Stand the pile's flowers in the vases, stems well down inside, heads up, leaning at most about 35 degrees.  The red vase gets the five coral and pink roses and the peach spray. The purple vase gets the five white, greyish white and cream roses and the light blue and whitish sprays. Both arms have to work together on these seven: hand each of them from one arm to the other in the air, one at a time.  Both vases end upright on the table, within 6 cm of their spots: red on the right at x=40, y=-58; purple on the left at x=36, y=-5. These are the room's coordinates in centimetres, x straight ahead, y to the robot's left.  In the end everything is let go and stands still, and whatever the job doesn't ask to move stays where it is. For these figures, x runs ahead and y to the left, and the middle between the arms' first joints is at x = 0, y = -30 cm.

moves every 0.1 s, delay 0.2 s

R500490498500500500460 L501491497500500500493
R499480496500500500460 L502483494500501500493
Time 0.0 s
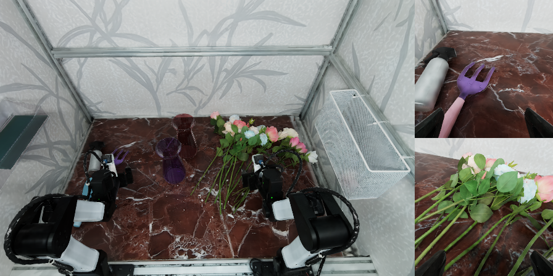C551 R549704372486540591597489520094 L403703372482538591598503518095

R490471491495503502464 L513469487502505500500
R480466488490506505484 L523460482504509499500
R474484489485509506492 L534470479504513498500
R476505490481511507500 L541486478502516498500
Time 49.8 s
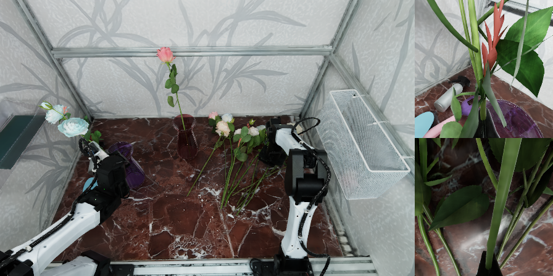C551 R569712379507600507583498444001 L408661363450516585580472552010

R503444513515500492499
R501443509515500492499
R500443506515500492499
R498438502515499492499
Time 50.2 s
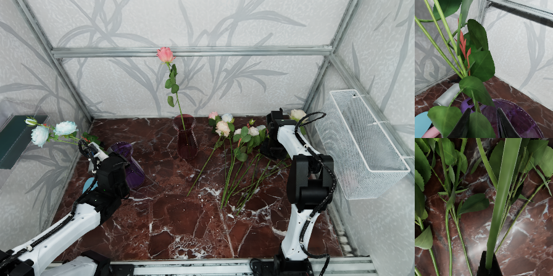C551 R569701381513598517584498445001 L408662363450516585580472552030

R498445503514500493499
R491447501516497495499 L505500494
R483450499518493496499 L508500487
R479452497518491497499 L509501483
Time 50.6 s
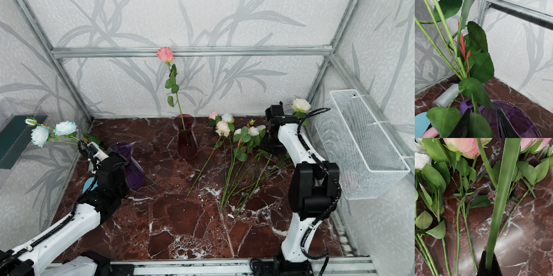C551 R568689381518595527585499447001 L408661363450515585580470552030

R473455497519488499499 L513499473
R471459499520487500499 L515500464499497501500
R473466500518487500499 L513501464498497502500
R470466500519486501499 L511502462498496503512
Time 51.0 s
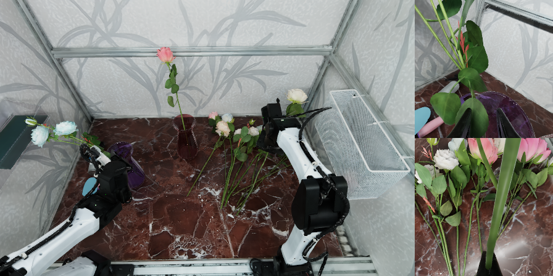C551 R561680378515591538589504455001 L413660359453514587581468549030

R467463501521485502499 L510503460497496504512
R468464501520486503499 L511504462497497504506
R464460501521484503499 L508498470498503506500
R462458501523484504499 L506490480500508507500
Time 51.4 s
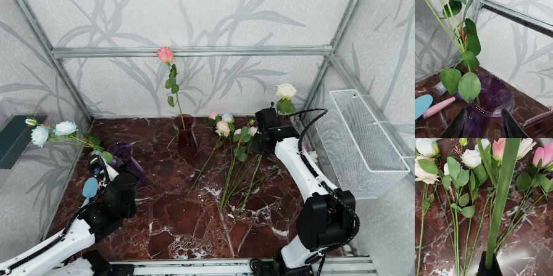C551 R550674374508586551595509470001 L422660347457515589583467546041

R467463501520485503499 L505486487501509506500
R465461500521485504499 L509488492501513508500
R464458501522484504499 L516490497500518510500
R467462500520486504499 L516492498500518509500
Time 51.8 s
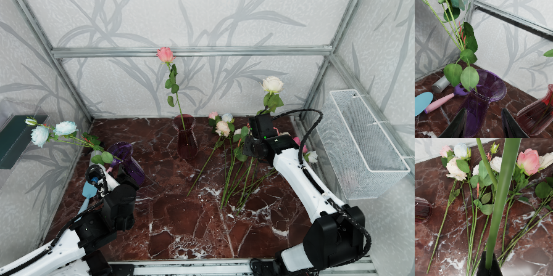C551 R541668372497579562598514486001 L424656342464511592586466538041

R464458499521485505499 L519489499500520509500
R463456498523484505499 L521487499501522509500
R466460498521485505499 L519490500500520509500
R464457497522484506499 L520491499501521509500
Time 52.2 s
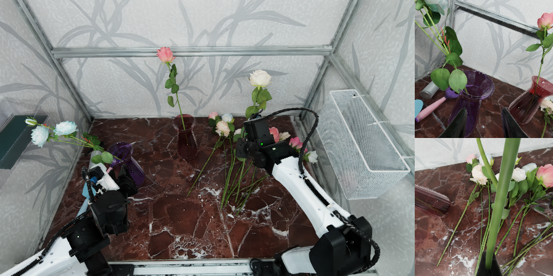C551 R531663369486571569598517502001 L428653341481508598593470521041

R462454497523484506499 L521490499501522509500
R466457497521486506499 L520492499501520508500
R464454495522485506499 L521491498501522508500
R463452495523484507499 L523489498501524509500
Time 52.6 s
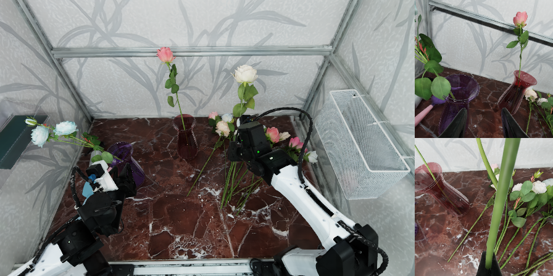C551 R522659367475563574597518517001 L432650341496506600596474506041

R466455494521485506499 L520489497501521508500
R464453493522484507499 L523486496502523507500
R463451492523484507499 L525482494503525507500
R467453492521485507499 L521481494504522506500
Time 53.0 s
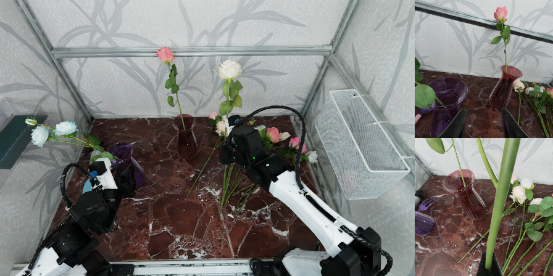C551 R511653364461552576592517535001 L436649342515506599597479486041

R465451490522484508499 L523479493504524506500
R464449490523484508499 L525478492504526506500
R467451490521485508499 L522480492504523505500
R465450488522484508499 L525480491504525506500
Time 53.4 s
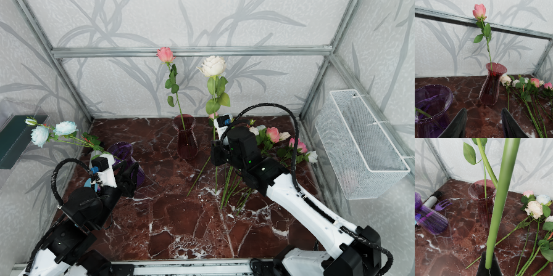C551 R502648362451544575586514548001 L440646342531506595594483471041

R463450488522483509499 L527482491504526506500
R467453490521485508499 L523482492504523506500
R467455490520485508499 L524480490505525505500
R470456491519487508499 L524479489505525505500
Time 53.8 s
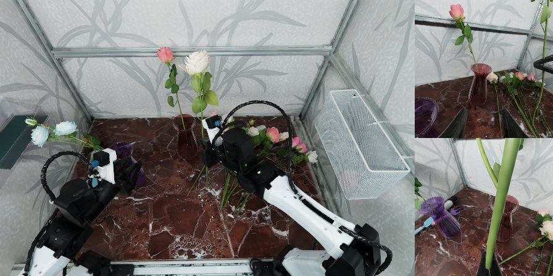C551 R490641359437531571576509564001 L445642342550506586586487451041

R474456491518488508499 L521479489505522505500
R478455491517490508499 L522479488506523505500
R483454493515492509499 L521480488506523505500
R486454493514493509499 L519481489506522505500
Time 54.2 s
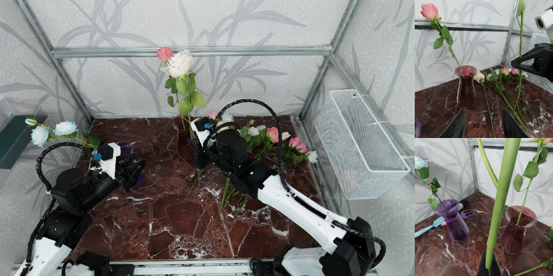C551 R483639357429526566569504572001 L450639341566507575575490435041

R490457495513495509499 L517482490505520504500
R493460495512496508499 L515484489505518504500
R495462496511497508499 L513485489505516503500
R495464496510497508499 L511485490505514503500
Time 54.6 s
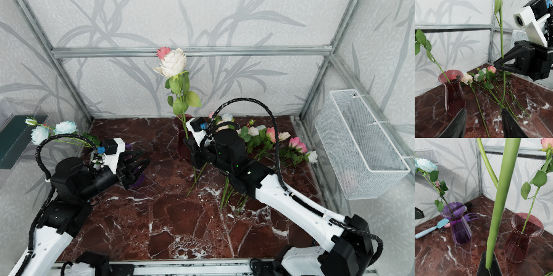C551 R481637356427523564566503575001 L454637341577509564564493424041

R496464497509497508499 L510485490505512503500
R496465497509498508499 L509485492505512503500
R497468497508498507499 L506488493504509502500
R498477497506499505499 L504490494504506502500
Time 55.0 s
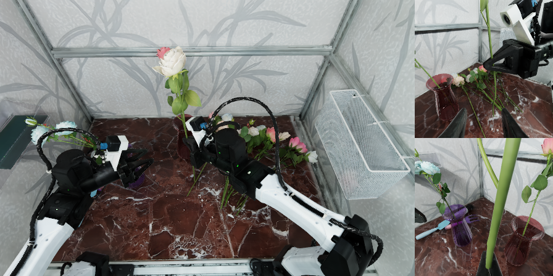C551 R480635356425520563565502576001 L457635340584509554555495416041

R500487498504499503499 L502492494503504501500
R501493499 L502491494503503501500
R502497499 L502491495503502501500
R502499499 L501491496504501501500
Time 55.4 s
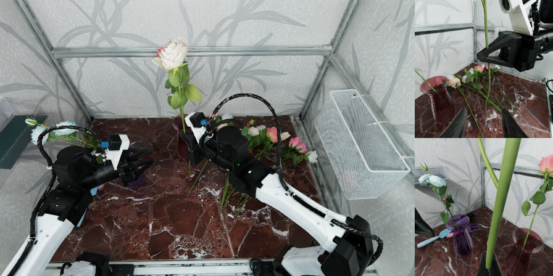C551 R479629356423512563564500577001 L458634339586510550551496414041

R502499499 L501492497503501501500
R502500499 L501495497
R502500500 L501497498
R502501500
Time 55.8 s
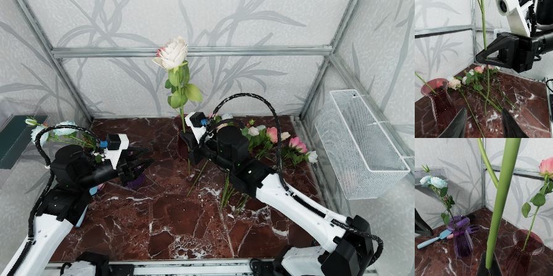C551 R479628355423511563563500577001 L458632339586509550550498413041

R501503501
R501503501
R501503501
R500503501
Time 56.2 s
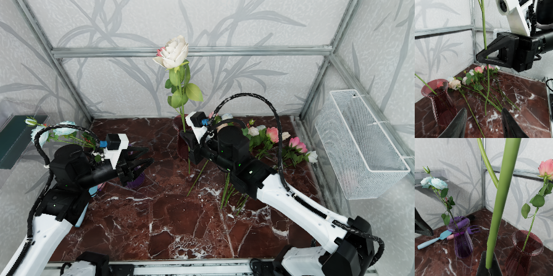C551 R479627355423511563563500577001 L458632339586510549550499413041

R500503500 L505494502500500499488
R500503500 L510488505499500500488
R500503500 L518478511498500500494
R500503500 L523473517496498500500
R500503500 L518482517495497500500
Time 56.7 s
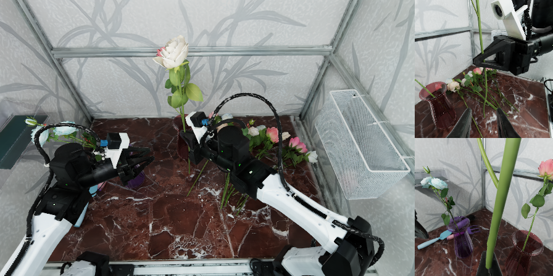C551 R479627355423511563563500577001 L460629338587509548548500412030

R500503500 L519484518493496500500
R500503500 L520484519492496500500
R500503500 L525477521492496500500
R500503500 L517486517493496500500
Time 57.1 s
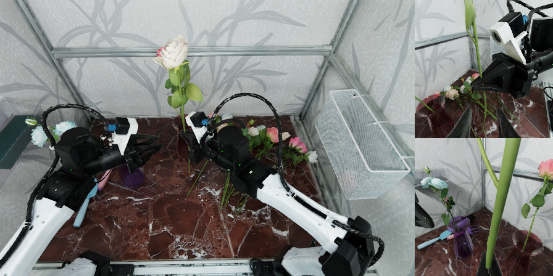C551 R479627355423511563563500577001 L468620342588509546547500412030

R500502500 L519492519493496501500
L524496521492496501500
L526496521493497501500
L526502522494496500500
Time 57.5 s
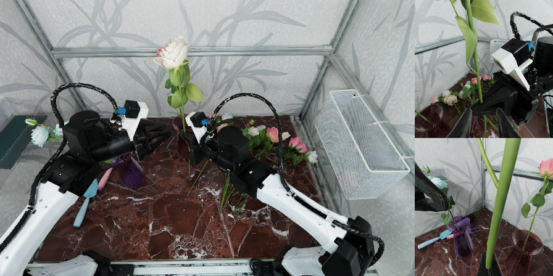C551 R479627355423511563563500577001 L475612346588510546547498412030

L525506521495496500500
L523507519496496500500
L519505517497496499500
L510502513498496499470
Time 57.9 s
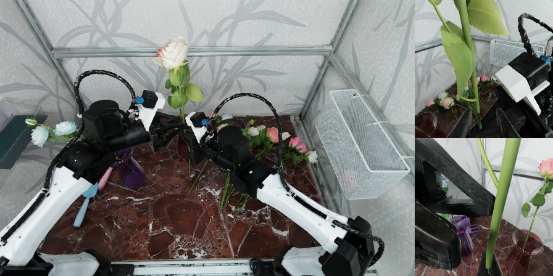C551 R479628355423511563563500577001 L485612352588514546547495412030

L505498509500497498470
L503496506500498498488
R500502501 L504497503
R500502501 L504497504
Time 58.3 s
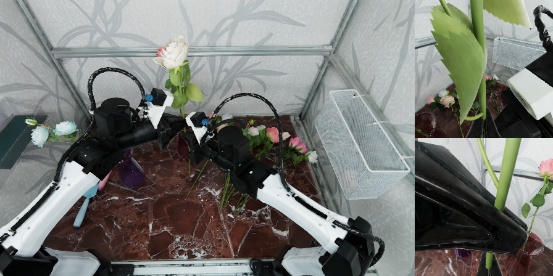C551 R479627355423511563563500577001 L486613354586516548550493414003

R499502501 L504497504
R499502500499500499535 L504497503
R499502500499500499535 L504497502
R499502500499500499523 L502498502
L499499502
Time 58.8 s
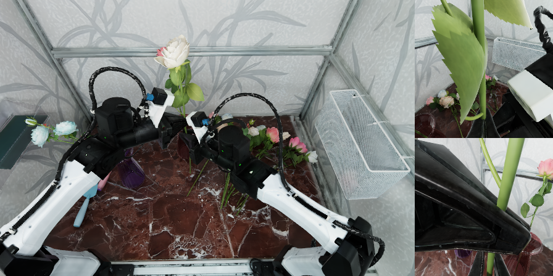C551 R479627355423511563564500577023 L487613354586515548549493413002

L498500502
L498501501
R506499494 L498501501
R514500488 L499501501
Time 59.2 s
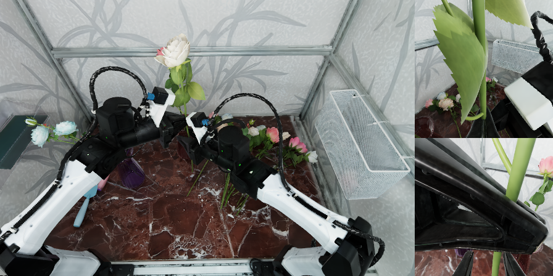C551 R479628355423513563564500577035 L488612355587514548549493413002

R526502481500502501505 L496500501500498500498
R537503476499503501505 L494498501
R538503478498504501500 L492497501500497500498
R539510489493509502500 L484492502500494500498
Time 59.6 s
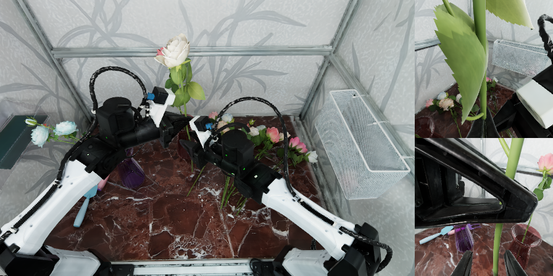C551 R485629350423513563564500577039 L488612355586514549550493414002

R540521501488514501500 L476487503500490500498
R531524506487514500500 L476487501500491500498
R531526511486516500500 L469481500500488499498
R531526512485517501500 L463479501500485499498
